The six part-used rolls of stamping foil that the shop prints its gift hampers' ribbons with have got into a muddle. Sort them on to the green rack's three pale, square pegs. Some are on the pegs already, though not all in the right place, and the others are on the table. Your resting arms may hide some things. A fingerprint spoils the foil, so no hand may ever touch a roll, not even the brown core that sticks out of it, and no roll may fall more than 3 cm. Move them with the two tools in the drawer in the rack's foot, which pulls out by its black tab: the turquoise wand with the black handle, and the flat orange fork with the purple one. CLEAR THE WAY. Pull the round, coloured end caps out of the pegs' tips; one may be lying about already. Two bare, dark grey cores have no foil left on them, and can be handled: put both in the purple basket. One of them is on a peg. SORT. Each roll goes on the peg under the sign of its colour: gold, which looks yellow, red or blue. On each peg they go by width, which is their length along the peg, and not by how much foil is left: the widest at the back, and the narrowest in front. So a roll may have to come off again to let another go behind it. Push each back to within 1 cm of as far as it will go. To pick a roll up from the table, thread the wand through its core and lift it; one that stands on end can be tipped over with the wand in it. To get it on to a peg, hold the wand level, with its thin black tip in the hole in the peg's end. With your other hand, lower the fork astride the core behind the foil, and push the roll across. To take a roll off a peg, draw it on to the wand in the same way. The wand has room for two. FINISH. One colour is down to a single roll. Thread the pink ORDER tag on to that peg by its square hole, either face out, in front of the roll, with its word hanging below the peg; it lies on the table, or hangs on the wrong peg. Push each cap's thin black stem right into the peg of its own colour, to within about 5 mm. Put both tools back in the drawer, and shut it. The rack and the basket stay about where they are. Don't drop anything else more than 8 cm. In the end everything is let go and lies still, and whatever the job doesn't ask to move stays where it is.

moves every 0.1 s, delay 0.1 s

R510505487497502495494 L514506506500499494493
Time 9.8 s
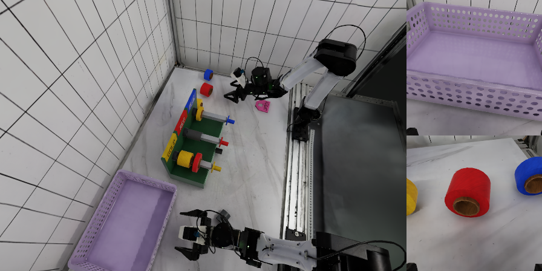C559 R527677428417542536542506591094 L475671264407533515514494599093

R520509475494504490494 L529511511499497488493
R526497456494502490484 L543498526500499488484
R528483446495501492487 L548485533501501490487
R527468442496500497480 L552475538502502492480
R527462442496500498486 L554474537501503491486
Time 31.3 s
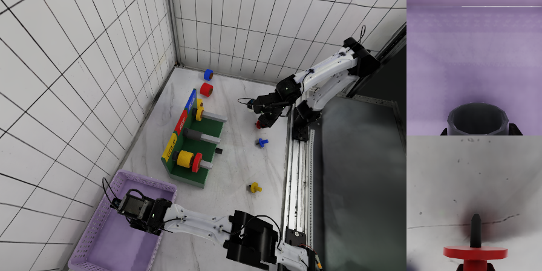C559 R568689379490599504565503576015 L434687279448585513526501596037

R504502501 L495505505503501502490
R502501501 L497504504
L498502503
L499500502
hold
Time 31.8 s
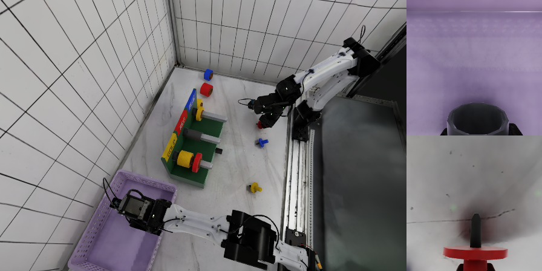C559 R570689380492600505565502576015 L432688280447583514527500596037

hold
hold
hold
R499500500500500500532 L501500500500500500525
R499500500500500500532 L501500500500500500525
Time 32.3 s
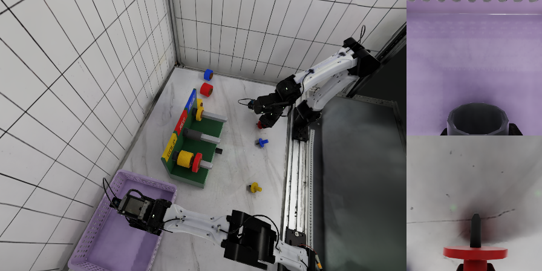C559 R570689380492600505565502576021 L432688281447583515527500596038

R499500500500500500525 L501500500500500500523
hold
hold
hold
R501487500 L504476499499500499500
R504474501 L508453498
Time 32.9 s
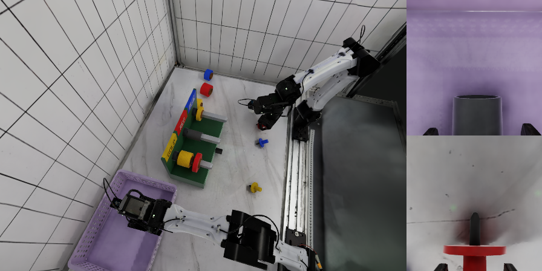C559 R570689380493600505564501576046 L433689281447584515527500596061

R501466500 L508432504499500501500
R498463500499500503500 L506413511499500505500
R499472500 L516419516498499504500
R501480500500500501500 L530438516496498500500
R502490501500500499500 L550454519495498496500
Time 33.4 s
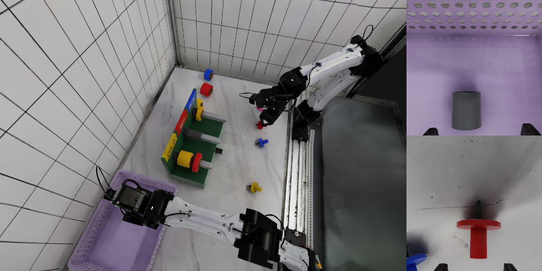C559 R569680379491599504564503577046 L435671285447583515528500596061

R502498501 L561460522495498495500
L569455527498498497500
L570448532500498500500
L564445537503498505500
L558447540504498507500
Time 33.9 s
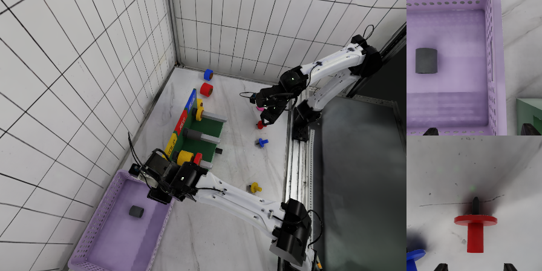C559 R570679380492600505564502577046 L461654302450585516531500595061

L550455548506497510500
L543460556507497513500
L538475563506496514500
L533484569506495515500
L535499562504493513500
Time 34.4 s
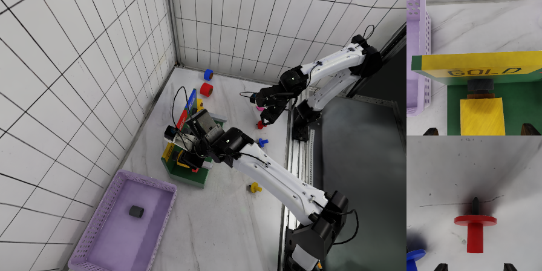C559 R569679380492600504564502577046 L480644326442578525536497593061

L537515554502492510500
L534520541501491508500
L532520530500492507500
L516517518500492506500
L503517510500493505500
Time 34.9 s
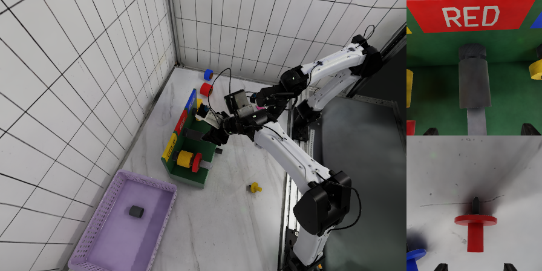C559 R570679380491600504564502577046 L501652350436572527537498593061

L485517498499493504500
L477517491498494502500
L480510491498495502500
L484503492498496502500
L492500495498498502500
